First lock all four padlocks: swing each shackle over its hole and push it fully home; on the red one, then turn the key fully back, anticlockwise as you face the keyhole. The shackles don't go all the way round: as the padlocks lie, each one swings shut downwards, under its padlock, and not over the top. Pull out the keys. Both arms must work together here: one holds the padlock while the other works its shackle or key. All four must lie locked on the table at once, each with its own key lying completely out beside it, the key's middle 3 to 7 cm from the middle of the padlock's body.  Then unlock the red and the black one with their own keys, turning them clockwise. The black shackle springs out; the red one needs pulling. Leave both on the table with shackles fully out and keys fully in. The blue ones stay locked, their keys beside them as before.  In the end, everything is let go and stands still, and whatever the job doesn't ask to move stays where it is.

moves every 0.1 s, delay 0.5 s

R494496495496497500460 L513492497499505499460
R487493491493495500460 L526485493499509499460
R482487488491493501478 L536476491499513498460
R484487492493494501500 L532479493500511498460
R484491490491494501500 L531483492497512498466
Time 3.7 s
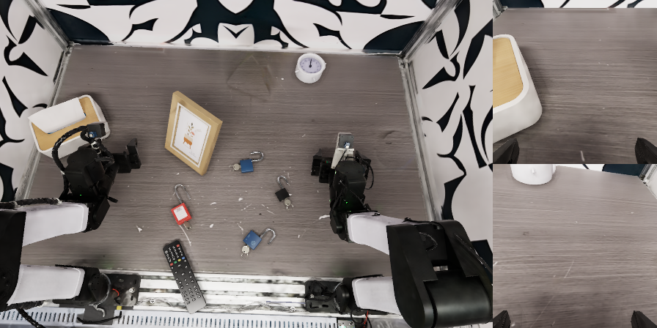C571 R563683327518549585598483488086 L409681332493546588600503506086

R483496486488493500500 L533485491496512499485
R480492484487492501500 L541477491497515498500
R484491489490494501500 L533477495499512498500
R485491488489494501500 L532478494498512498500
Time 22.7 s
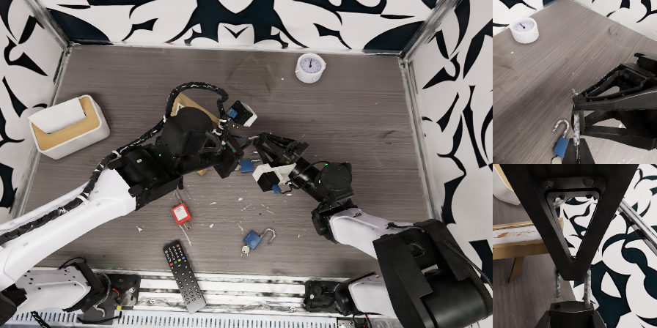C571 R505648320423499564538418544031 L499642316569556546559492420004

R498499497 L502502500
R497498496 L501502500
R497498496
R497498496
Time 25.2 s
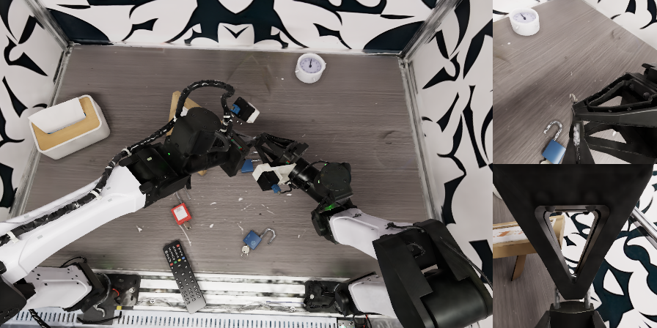C571 R505649320424500565538419545031 L502645317568557546564483425004

R498497499 L503502504504503502497
R498497498 L502502503503503501497
R497497498 L502502503502502501497
R497497498 L502502502502502500497
R497497498 L502502502
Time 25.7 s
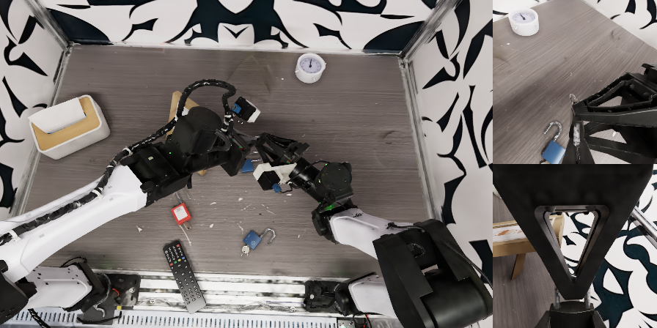C571 R506649320424500565538419545031 L502645318569557546564484425004

R497497498 L502502502
R497497498 L502502502
R497497498 L502502502
R497497498 L502502502
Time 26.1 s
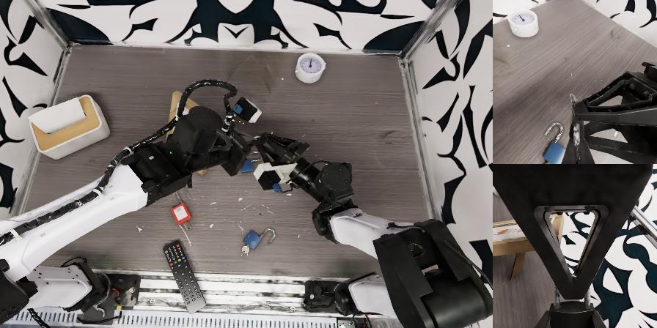C571 R506649320424500565538419545031 L503645318569557546563485424006

R497497498 L502502502
R497497498 L502502502
R497497498 L502502502
R497497498 L502502502
R497497498 L502502502502502500521
R497497498 L502502502502502500521
R498498499 L501502502501502500516
R501501503
R501501503
R501501503
R501501503 L499499497
R501501502 L497497496
R501501502 L494495494
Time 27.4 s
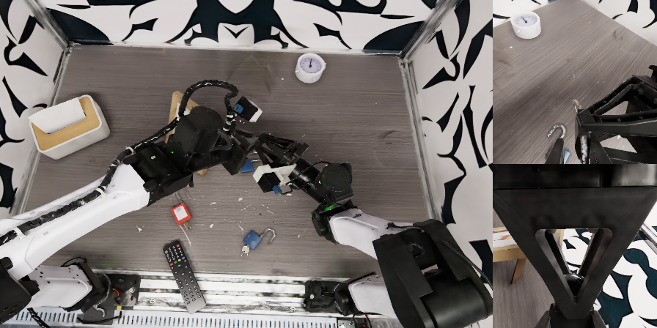C571 R505648319422498563538419545031 L503645319568556547564486424023

R501501502 L491492492
R501501502 L485488488
R501501502 L480484484
R502502503498502500490 L476482481
R505505506495504501490 L475482481500502499500
R508508509489507504490 L477486483501502499506
R510509511484509508490 L479490484502502498506
R510509511479510512490 L483495488502501497500
R512510512475512515490 L486496491504500496500
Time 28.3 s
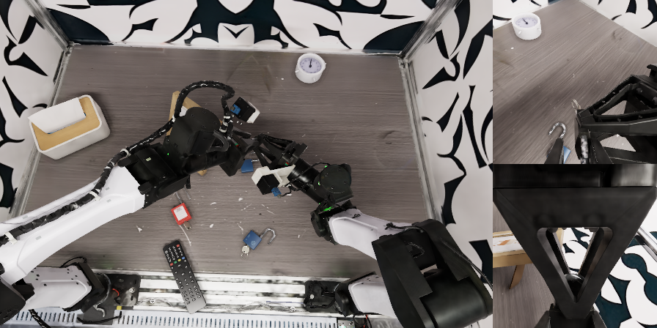C571 R502646317420495560537418543031 L501643317568555547563487424023

R513511513473513516490 L489493493506500494500
R514512513471514517490 L489489495507500492500
R516514512471514518490 L489486497508499491500
R516516512470514518490 L491484498508499491500
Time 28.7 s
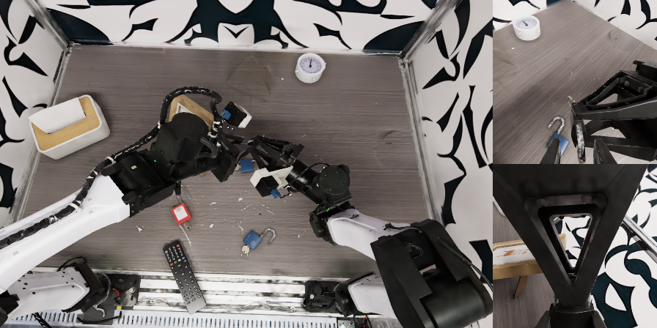C571 R501645316420494559542424550031 L497643313569554547563487423029

R517519512470514518490 L491484497508499491500
R516517512470514518490 L491485498508498491500
R517517512471514519490 L491486497507498491500
R517518512471514519490 L491485497507498490500
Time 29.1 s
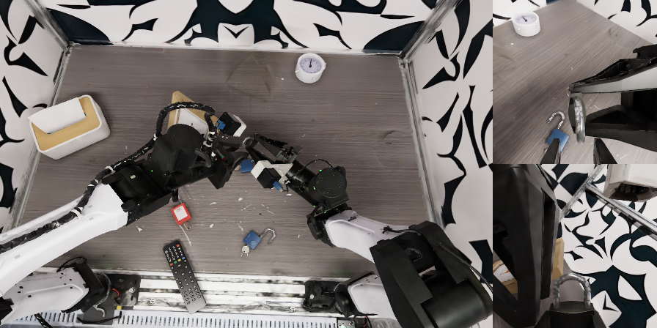C571 R500643317422492563554440559031 L496646312571551549562487423029

R517521512471514519490 L492485497507498490500
R517520511471514519490 L492485496508498490500
R517519511472514519490 L493484497508498490500
R518518511473514520490 L493484496508498490500
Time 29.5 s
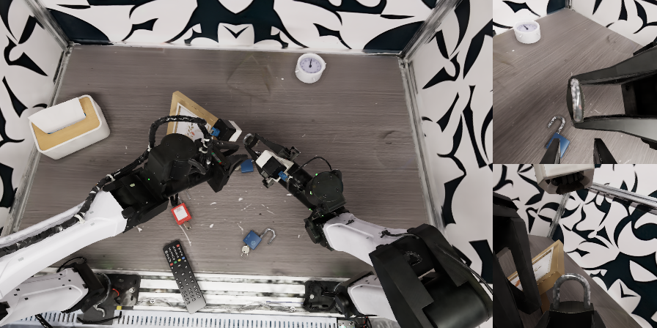C571 R500643317427491568566468567031 L495648311574544551562488422029

R518520511473514520490 L493484496508498489500
R518521511473514520490 L493485496507498490500
R518519511474514520490 L494486496507499490500
R519519511474513520490 L494486497507499490500
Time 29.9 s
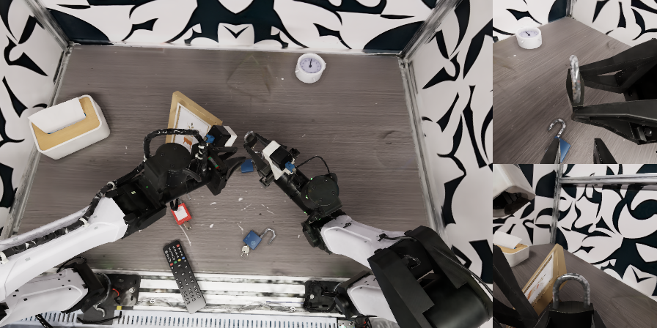C571 R500643317431492572572492569031 L494649311575538554562488422029

R519519511475513520490 L494489497507499490500
R519519511475513521490 L494493497506498491500
R518520510475513521490 L495495497505498491500
R518520510475513521490 L495496496505499491500
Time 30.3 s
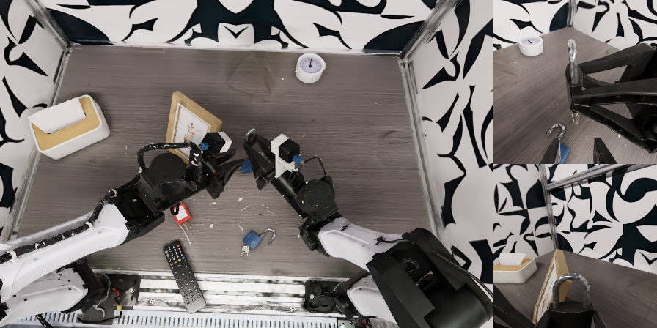C571 R499643317436492576573523564031 L494649310577529557562488422029

R518520510476514521490 L494495497505499491500
R518520510477514521490 L494494497506499491500
R519520510477514521490 L494494497506499491500
R519520510478514521490 L494493497506499491500
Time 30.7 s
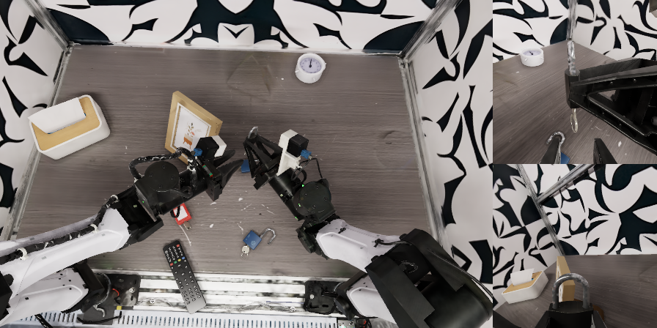C571 R500642317441491580567549555031 L493650309578521559562488422029

R519519511482513514490 L495492497505499493500
R518519510486511507490 L495489498503499494500
R518520510490510502490 L495488498502499496500
R517519510492509499490 L495492498501499497500
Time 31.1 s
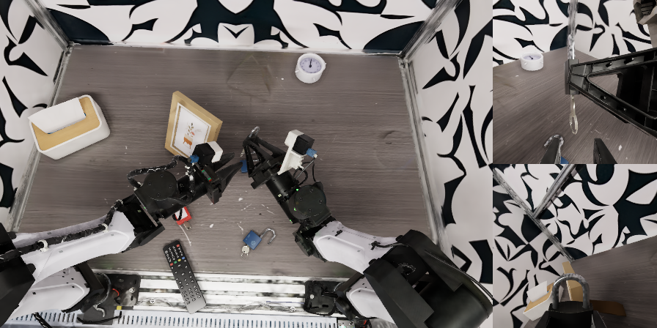C571 R500642317445491583557569545031 L493652308579515560561487422029

R516519509493509498490 L495494498
R516519509493509497490 L495494498
R514518508493508496490 L496493499
R511516505494506496490 L497493500
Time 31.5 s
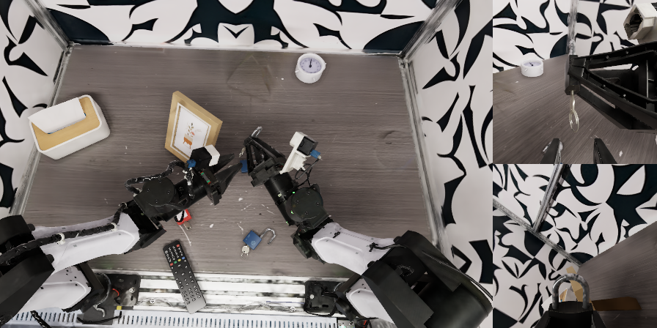C571 R500643318449492585548580536031 L493651308579509560561487422029

R508511503496504497490 L498497500
R505505501
R502499501 L499503501
R500496500 L499502501
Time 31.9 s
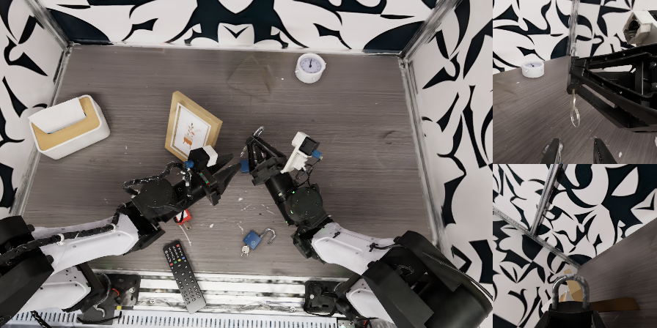C571 R502645319453496588549581530031 L492650308579507561561486422029

R499496499
R499497499
R499498500
R499499500
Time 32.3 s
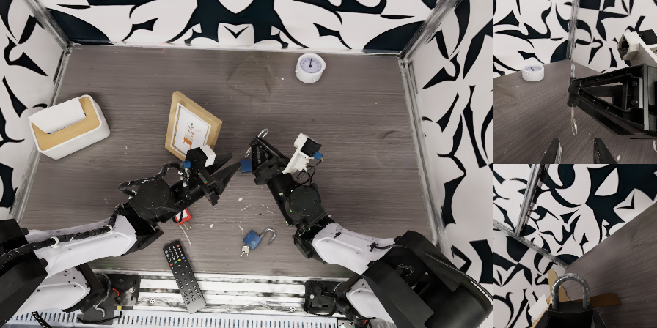C571 R504648319456500590552581526031 L492649308579507561561486422029

hold
hold
hold
L507503507499500500493
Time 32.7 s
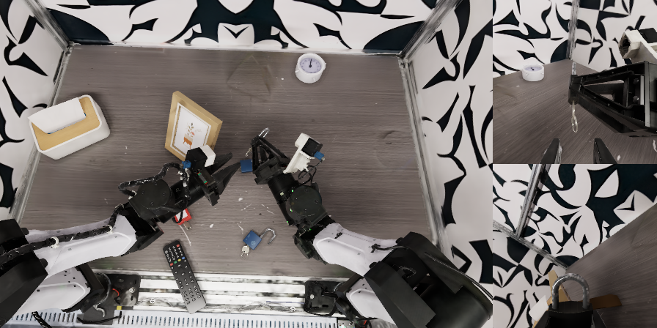C571 R504648319456499590552581526031 L492649308579507561561486422028

L512505512499500500493
L515505515
L516502516
L514499514
L513497513
L510498511
L510498510
L510498509
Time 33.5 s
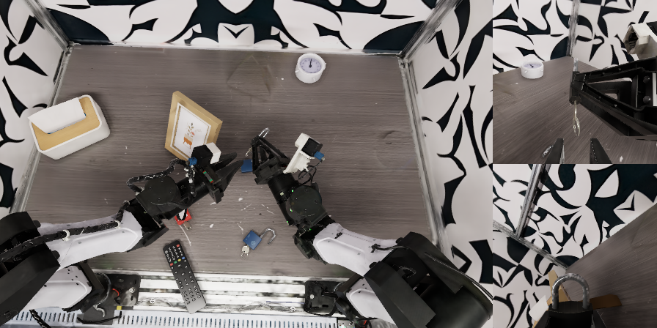C571 R504648319456499590552581526031 L495652310579509561561486422023

L511498510
L511498510
L509498508
L506499506
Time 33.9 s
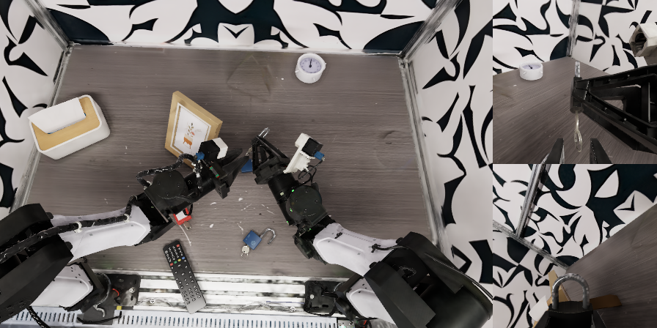C571 R504647319456499590552581526031 L497652312579509561561485422023

L505499505
L504499505
L505499504
L505499504
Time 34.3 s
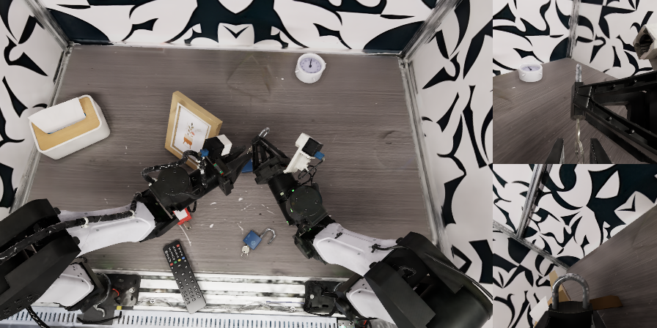C571 R504647319456499590552581527031 L499652314579508561561485422023

L504498503
L501497502
L501496501
L501497501
L501498500
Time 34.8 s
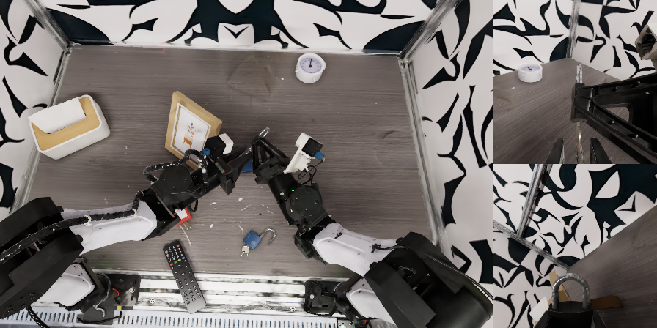C571 R504647319456499590552581527031 L500652315579509561561485422023

L500499500
hold
hold
L499501500499501500477
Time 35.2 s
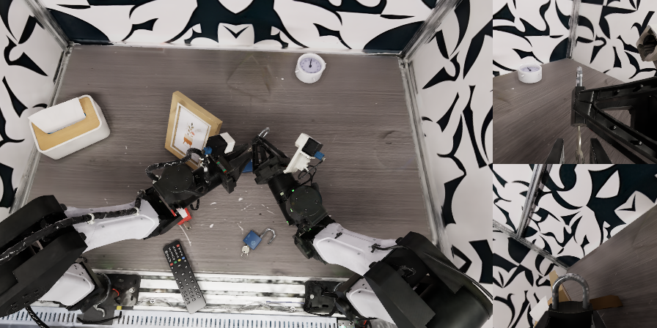C571 R504647319456499590552581527031 L501652315579508561561485422023

L499501500499501500477
L500501500500501500493
hold
hold
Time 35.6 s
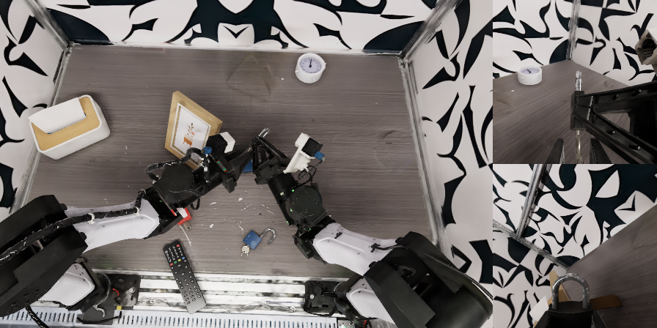C571 R504647319456499590552581527031 L501651316579507561561485422023

hold
L498503498499499500499
L496505496498498500499
L494506494498497500499
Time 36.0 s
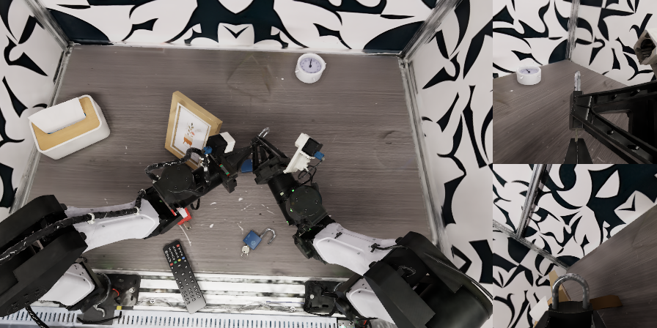C571 R504647319456499590552581527031 L501651315579507560561485422002

L492508492497497499499
L491510491497496499499
L491511491497495500499
R503499502 L492510492497496501499
R505499503501503501490 L492512491496496501499
R506498503501504501490 L492513490496496501499
R506498503501504501490 L491514489495496501499
R508496504501504501490 L491513488495497501499
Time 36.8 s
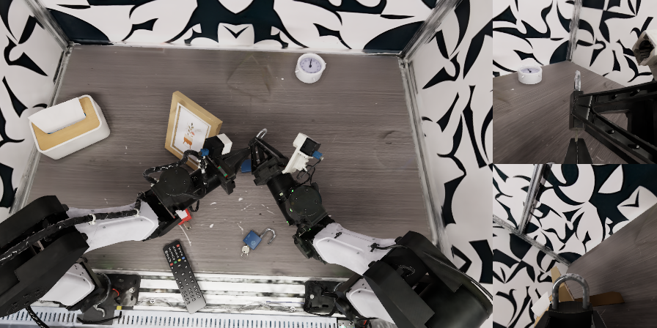C571 R503648319452499588551581529031 L499652314578505562562483423002

R509496505501505501490 L492513490495498501499
R509496505501505501490 L493513490495498502499
R509496505501505501490 L494512491496499502499
R509496505501505501490 L494512491496499503499
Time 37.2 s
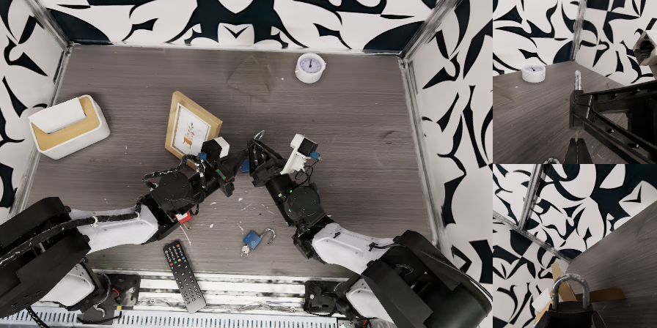C571 R502648318451500587551581529031 L498653313576505565564482426002

R509496505501505501490 L494512491496499503499
R509496505501505501490 L495512492496499503499
R509496505501505501490 L495511492496499502499
R509496505501505501490 L496511493496500502499
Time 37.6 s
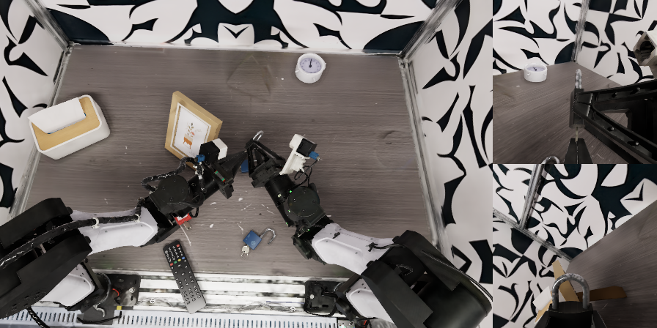C571 R501648318450500587551581529031 L498653313576505565565481426002

R509496505501505501490 L496510493496500502499
R509496505501505501490 L497510494496500503499
R509496505501505501490 L497510494496500503499
R508496504501505501490 L497509494497500503499
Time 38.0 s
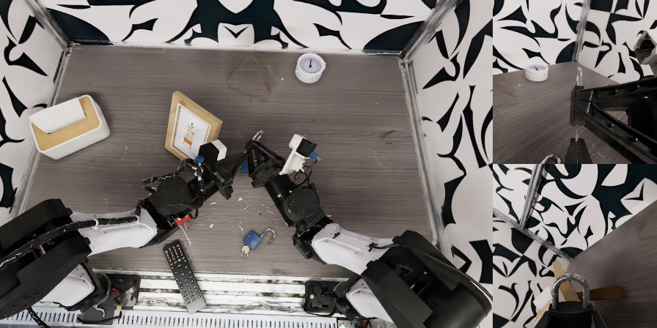C571 R501648318450500587551581529031 L497653313575505566566481427002

R508496504501504501490 L497509494497500503499
R508496504501504501490 L497509494497500503499
R507496504501504501490 L497509494497500503499
R507497504501504501490 L496509494497500502499
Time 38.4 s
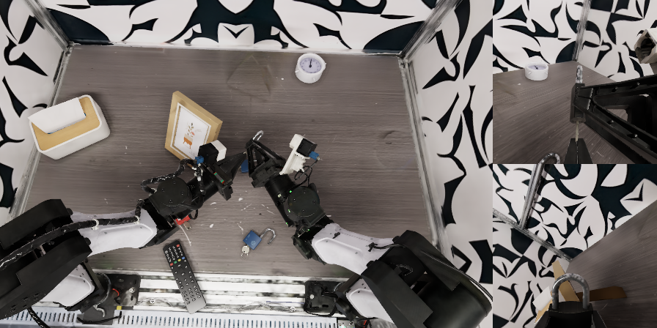C571 R501648318451500587551581529031 L497654312575505566566480427002

R506497503501504501490 L497509494497500502499
R506497503501503501490 L497509494497500502499
R506497503501503501490 L496508494497500503499
R506497503501503501490 L496508495497500503499
R505498503501503501490 L496508495497500503499
